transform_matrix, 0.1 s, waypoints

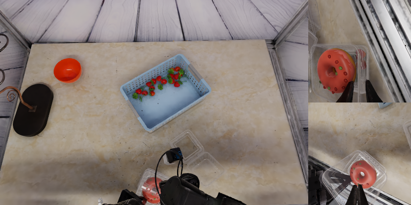R 144 -22 151, 26 47 -84, 23 -88 -42, 0. L 90 43 68, 16 -50 -85, -85 37 -38, 18. Camera 156 7 761, 37 -1 -93, -2 -100 0
right matrix: 0.938 0.232 0.259 0.144 0.087 -0.877 0.473 -0.022 0.337 -0.421 -0.842 0.151; gripper: 0.000
left matrix: -0.505 -0.848 0.160 0.090 -0.781 0.370 -0.504 0.043 0.368 -0.379 -0.849 0.068; gripper: 0.018

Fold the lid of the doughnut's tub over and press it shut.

right matrix: 0.933 0.204 0.295 0.141 0.042 -0.879 0.475 -0.021 0.356 -0.431 -0.829 0.157
left matrix: -0.501 -0.850 0.165 0.087 -0.784 0.365 -0.502 0.045 0.367 -0.381 -0.849 0.088
